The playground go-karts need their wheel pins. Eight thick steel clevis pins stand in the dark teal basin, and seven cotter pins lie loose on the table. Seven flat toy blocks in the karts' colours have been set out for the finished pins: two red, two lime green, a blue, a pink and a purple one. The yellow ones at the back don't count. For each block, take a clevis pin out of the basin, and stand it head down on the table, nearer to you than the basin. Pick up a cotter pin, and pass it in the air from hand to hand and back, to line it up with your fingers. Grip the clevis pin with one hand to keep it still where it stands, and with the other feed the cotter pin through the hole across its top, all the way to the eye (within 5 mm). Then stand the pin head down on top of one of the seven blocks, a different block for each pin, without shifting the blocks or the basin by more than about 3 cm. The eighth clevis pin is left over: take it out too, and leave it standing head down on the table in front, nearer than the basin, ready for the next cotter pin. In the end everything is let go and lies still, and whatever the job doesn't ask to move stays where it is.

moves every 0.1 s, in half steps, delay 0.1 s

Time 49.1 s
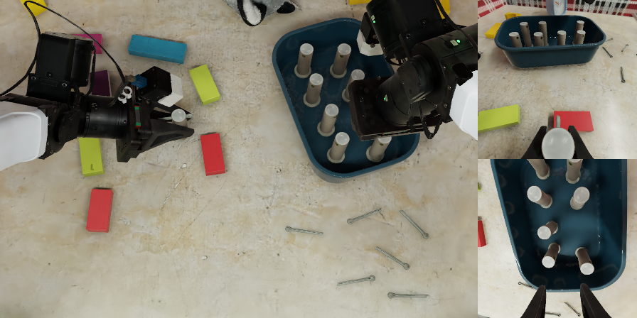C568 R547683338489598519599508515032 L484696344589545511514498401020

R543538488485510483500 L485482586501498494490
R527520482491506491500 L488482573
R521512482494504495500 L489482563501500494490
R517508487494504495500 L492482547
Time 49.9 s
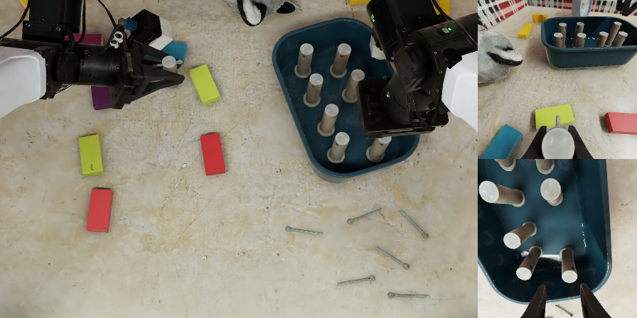C568 R551688338497599514600501509032 L481696363588545515518499402020

R511502489 L502482504501504494490
R507502489 L502480506501504494490
R503500492 L503480508503504494490
R502498496 L502482506501502494490
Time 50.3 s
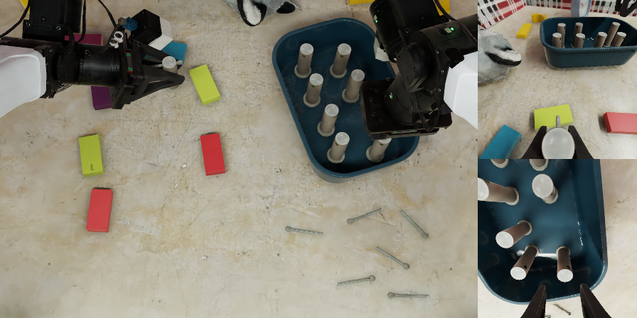C568 R553689337499599513600500508032 L481695363588544515517499401020

L500490502
hold
hold
hold
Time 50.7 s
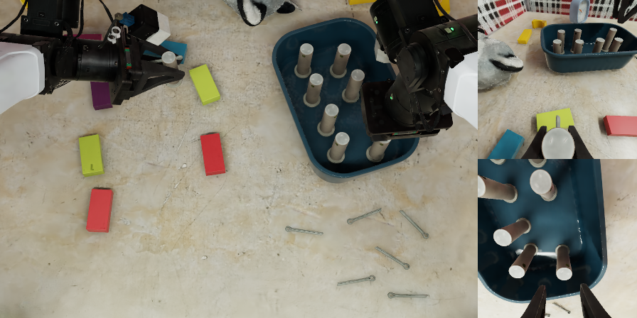C568 R553689337499599512600500508032 L481693364590542514516499401020

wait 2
R499508510506500501500 L505502508
R500518518508500503500 L511500513500496502490
R503542510506500501500 L532502517
R502558506502500502500 L550504518
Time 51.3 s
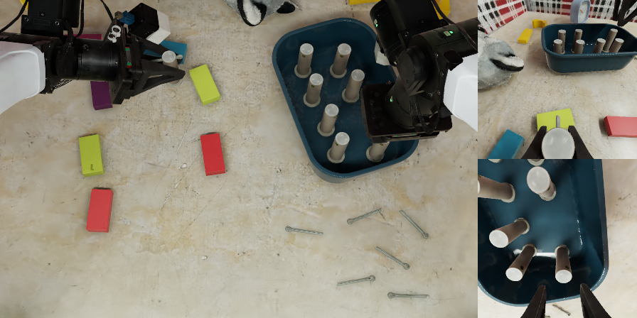C568 R554691337499599512600500508032 L481694364590542514517497401020

R500554502 L560510521506500501490
R499544506502498500500 L566518519508500503490
R495528512 L546524518506498503490
R495518512 L526528518506496503490
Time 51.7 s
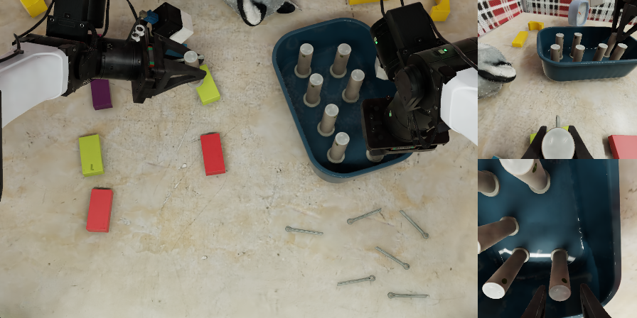C568 R555697335499599511600500507032 L490696365590541512514496401020

R495514510 L510522519508494503490
R497512506 L505516518508494503490
R496512504 L503512516508496505490
R496512504 L503514510506496505490
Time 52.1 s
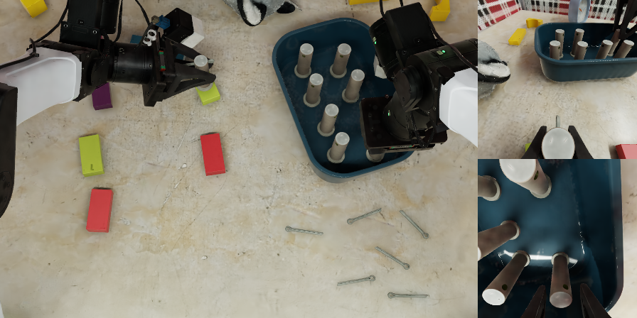C568 R554698336499599513600500507032 L492699366591541512514496401020

R498512502 L503516508504496506490
R498508500 L501512510506496505490
L501508510506496505490
L501508510506496505490
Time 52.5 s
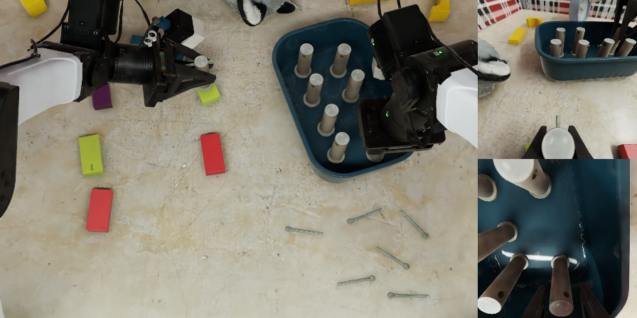C568 R554699337499599512600500508032 L492700366591541512515496401020

L503508508506496505490
L503508508506496505490
L501508508504496504490
L500506504
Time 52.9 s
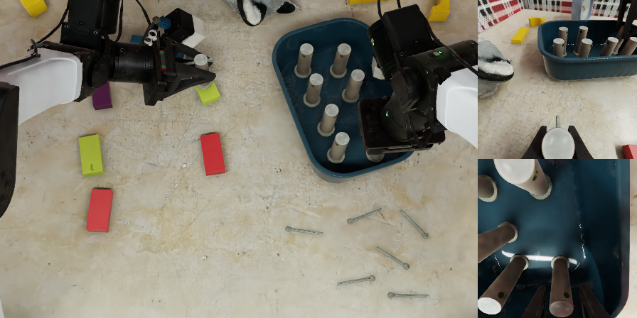C568 R554699337499599513600500508032 L492700367590542514516498401020

L500506500
L502506496
L501504494
L501504494
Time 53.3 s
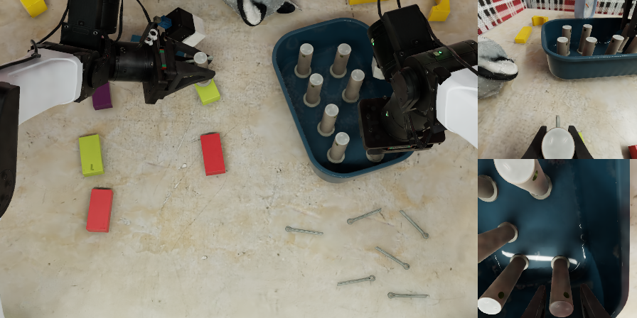C568 R554699337499599513600500508032 L491701368589542515517500401020

L502502496
hold
hold
R500500500500500500468 L500500498500502500519
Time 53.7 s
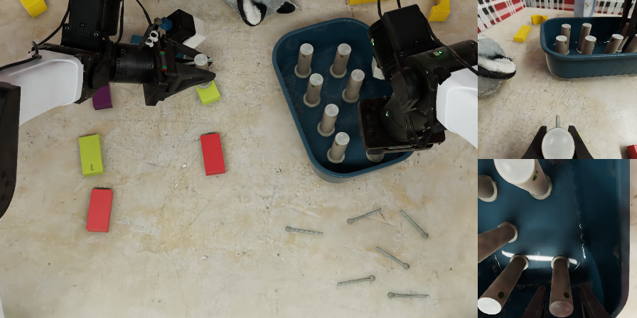C568 R554699337499599513600500508032 L492701367589542515517499401020

R500500500500500500468 L500500498500502500519
R500500500500500500481 L500500498500502500517
R500500500500500500481
R500500500500500500481
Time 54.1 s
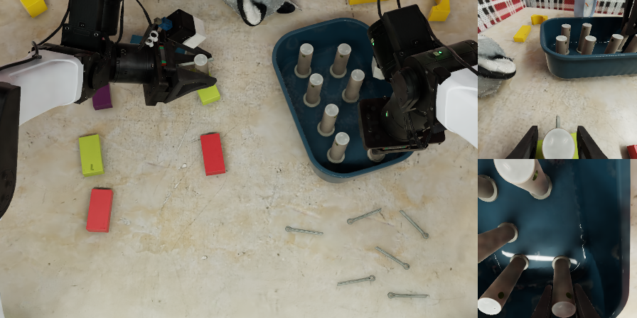C568 R554700337499599512600500508020 L492701367589542515517499401037

hold
hold
R503492492496500498490 L495494490494502501500
R506484481490500499490 L489488483490502503500
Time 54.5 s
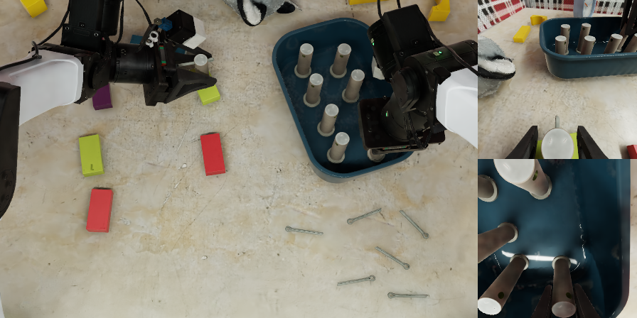C568 R554700337499599512600500508020 L492701367589542515517499401037

R508456477490498497490 L477452484490500501500
R506430475490496497490 L467414491
R499394488496488500490 L455374488498494496500
R498366498502482502490 L443346487501488492500
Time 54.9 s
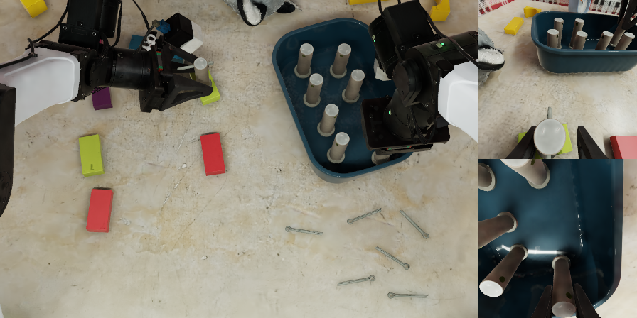C568 R555696335501600507600499509020 L490699364589545510516492402037

R490362501506474503490 L434370451489480489500
R482368496508466505490 L431412416473476488500
R460402473506454505490 L432458387455472486500
R440430455502444504490 L434472389449468484500
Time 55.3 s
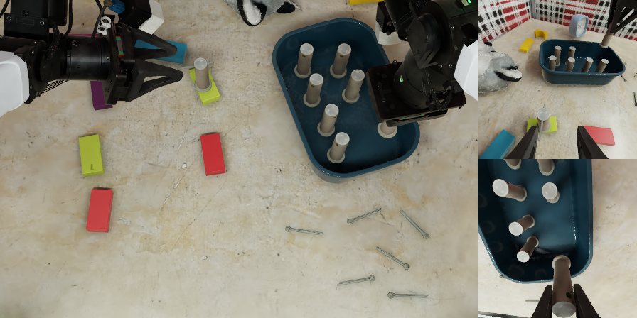C568 R553678338499599512598498520020 L480681356590541517524488404037

R414456437500428504490 L437470395448466482500
R404464434501420506490 L439464399452466480500
R402466436503414508490 L443464394452466478500
R402468438505412508490 L444472386450468476500
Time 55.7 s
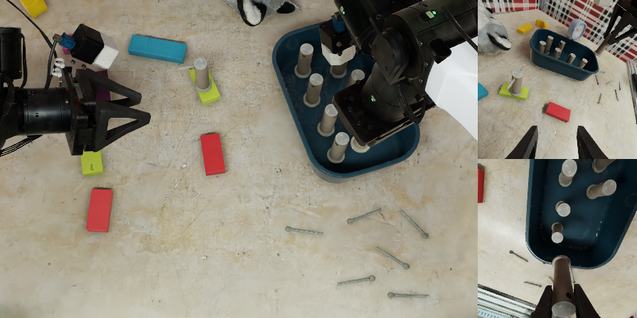C568 R541675330497600509585498553020 L470679339589539522538463415037

R405470442505410510490 L442476382454470478500
R403472444505410510490 L442478380458472477500
R403480448505408512490 L445478394468476481500
R399490450505408512490 L452480408475478484500
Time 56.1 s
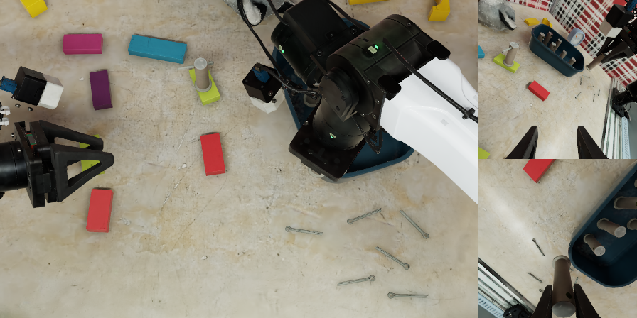C568 R526674321493600507553498585020 L459675322588535531546444431037

R401510450503408510490 L466486433483486487500
R404526452501410508490 L478492450487490491500
R402532454501414508490 L491498465491496493500
R400536452499418510490 L498500476494500497500
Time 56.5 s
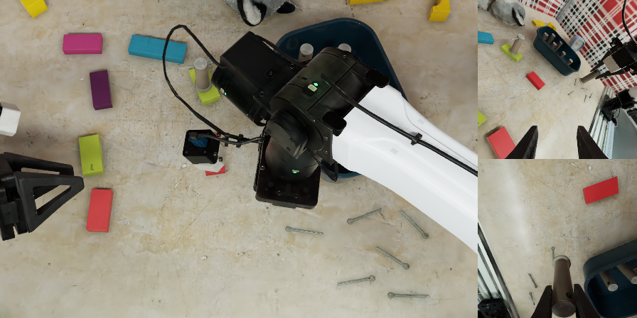C568 R513677313491600503510498600020 L453672314587533537549437440037

R392540451501424512490 L502498482
R386540453501430514490 L503498488
R396546461501444514490 L501496492
R411552467499456514490 L499496492
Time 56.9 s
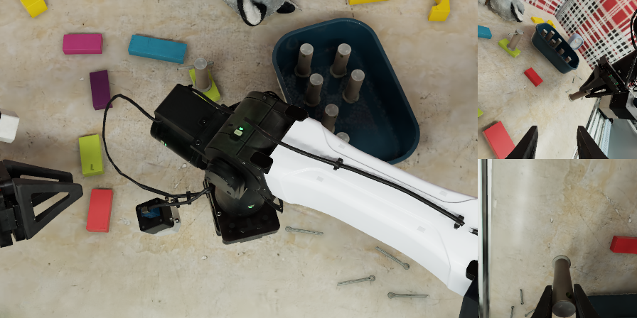C568 R499687305492600498472499596020 L453672312587533536549436441037

R444548479499474510490 L499496494
R469546485497486508490 L500496496
R485538487495494506490 L500496498
R489530489495496506490
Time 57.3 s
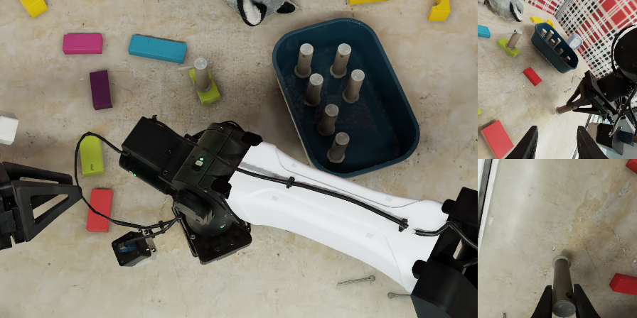C568 R492696302490600498459498591020 L453672311587533536548435441037

R487522491495496506490
R489518491494498504490
R489510489494498504490
R491506489494498504490
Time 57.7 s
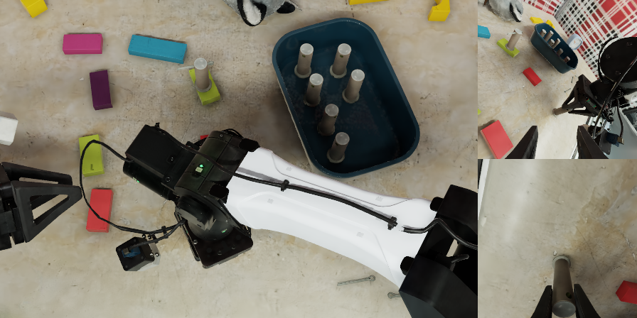C568 R492700302491600498458498591020 L453672311587533536548435441037

R493502489494498504490
R493500489494498504490
R493500489494498504490
R493500487494498504490
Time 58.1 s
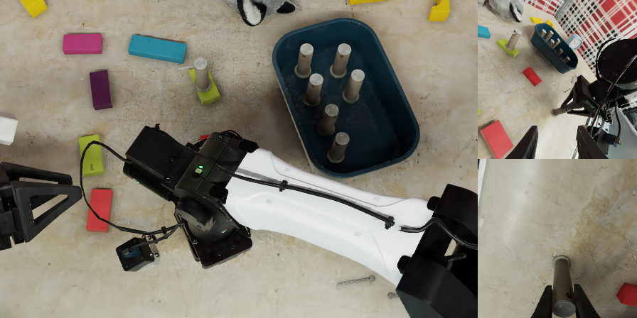C568 R492700302490600498458498591020 L453672311587533536548435441037

R495500488494498502490
R497500490
R497500492
R498500494
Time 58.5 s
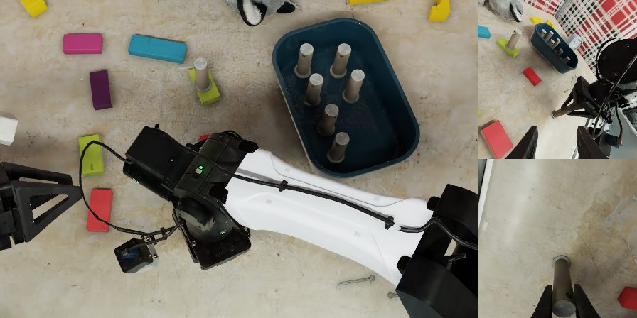C568 R491700301489599496458499591020 L453672311587533536548435441037

R500500498
hold
hold
hold
R500500502500500500514 L500500500502500500477
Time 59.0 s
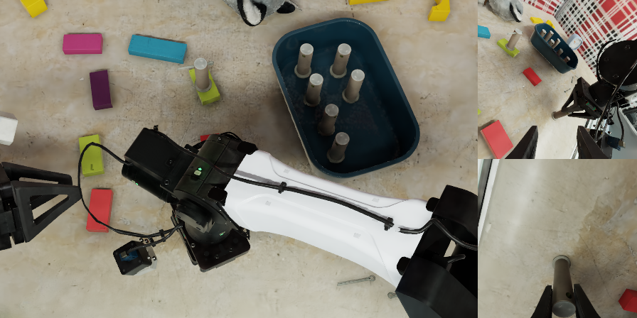C568 R490700301488599495457499590020 L453672311587533536548435441037

R500500502500500500513 L500500500502500500477
R500500502500502500512 L500500500500500500487
hold
hold
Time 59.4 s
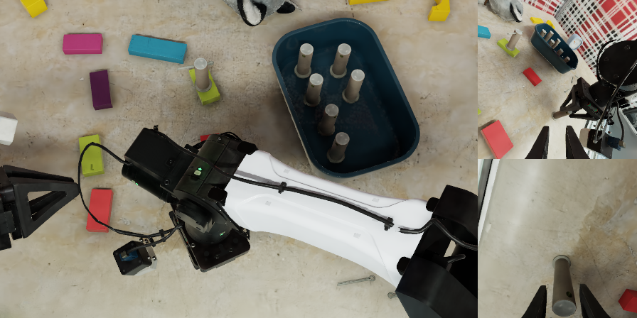C568 R490700300488599495457499590031 L453672311587533536548435441015

hold
R506488498498500496500
R513476493498500494500
R508454497500500498500
R502438504502502502500
R522436502504506506500
R548438498504508506500
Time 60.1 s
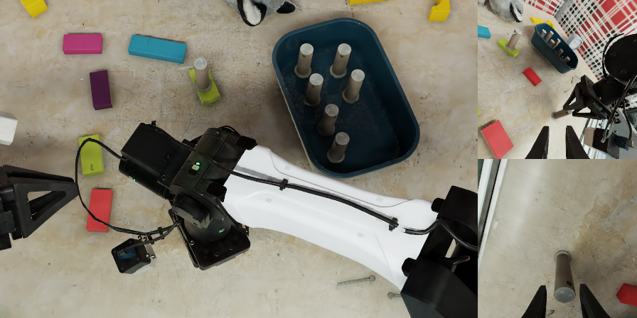C568 R491697300489599495457500590031 L453672311587533536548435441015

R589460484504514502500
R615478482502520500500
R625498479502522498500
R615504484504524500500
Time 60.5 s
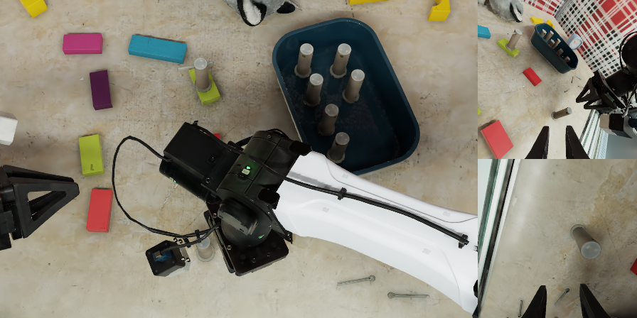C568 R505693297490599495462501593031 L453672311587533536548435441015

R605506487508522501500
R602504491508522503500
R602510495510522503500
R604516497512522503500
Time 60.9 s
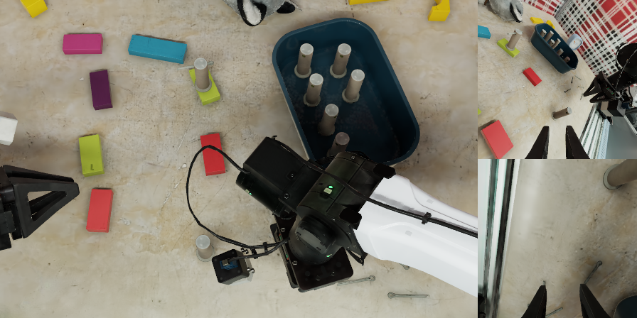C568 R523696293490599495473502596031 L453672311587533536548435441015

R598530494510516501500
R592540492508512499500
R568536498508508497500
R548528500506504498500
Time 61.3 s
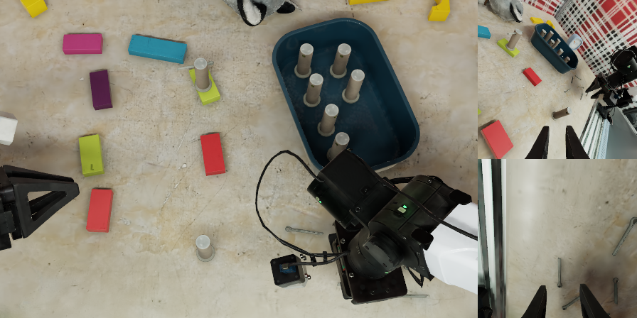C568 R540701290490599496484502599031 L453672311587533536548435441015

R523512506508500499500
R511502509508498501500
R505496510508498501500
R505496508508498499500
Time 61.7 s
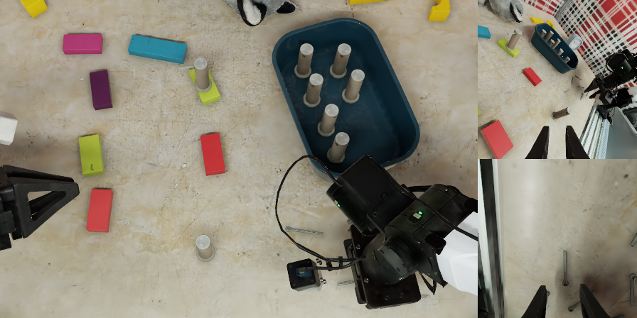C568 R543704289491599496485502599031 L453672311587533536548435441015

R506496505506500499500
R506496505506500499500
R506498503
R506500503
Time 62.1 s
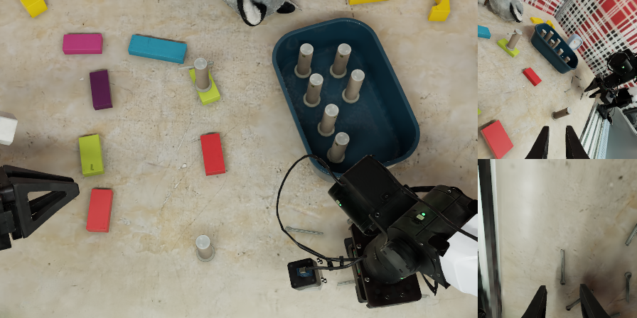C568 R543704290490599498485500599031 L453672311587533536548435441015

R504500502
hold
hold
hold
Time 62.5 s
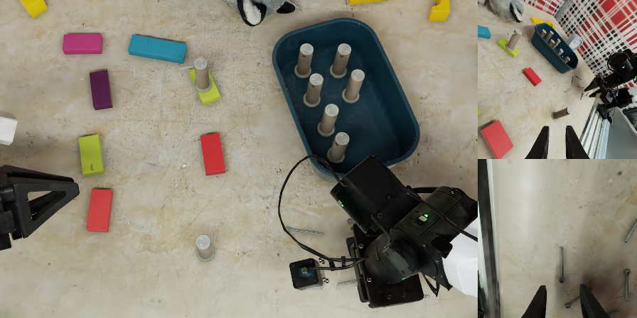C568 R544704290491600499485499599031 L453672311587533536548435441015

R497506506502500502489
R491512513504500504489
R495528508504500502493
R500542502500500500500
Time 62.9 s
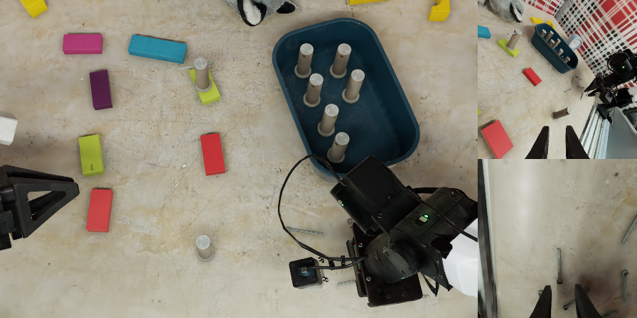C568 R544705291490599501485497599022 L453672311587533536548435441015

R504542498
R502534500
R498522504500498500500
R498518502
